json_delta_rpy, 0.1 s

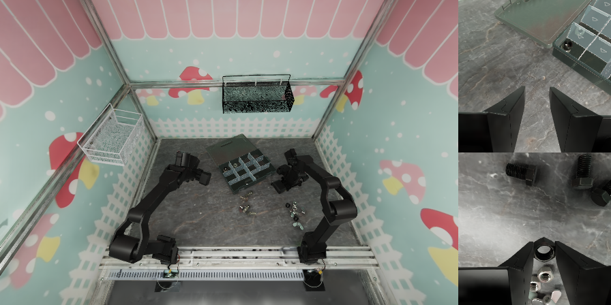R 306 -274 65, 1 0 -100, 44 -90 0, 17. L 355 195 156, 61 -29 -74, -42 -91 1, 23. Camera -128 38 895, 64 0 -77, -1 -100 0

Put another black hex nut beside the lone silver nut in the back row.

{"right": {"position": {"x": 12.3, "y": 17.5, "z": 6.6}, "rotation": {"roll": 0.8, "pitch": -1.2, "yaw": 0.4}, "grip": 0.00}, "left": {"grip": 0.28}}
